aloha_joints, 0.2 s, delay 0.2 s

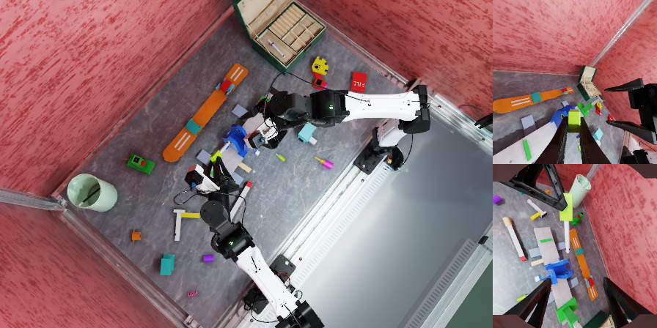R joints 42 92 94 -41 -2 -42, 340 4 292, 56 53 -64, 82 -26 51, 72. L joints -11 67 49 5 32 -28, 352 138 292, 70 -69 -19, -50 -67 55, 13. Camera 149 255 1323, 13 -16 -98, -77 -64 0
[-0.192, 1.165, 0.854, 0.090, 0.567, -0.489, 0.15, 0.726, 1.604, 1.645, -0.723, -0.036, -0.735, 0.80]

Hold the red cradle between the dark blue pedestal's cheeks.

[-0.192, 1.165, 0.854, 0.090, 0.567, -0.489, 0.00, 0.669, 1.511, 1.643, -0.928, 0.040, -0.857, 0.80]
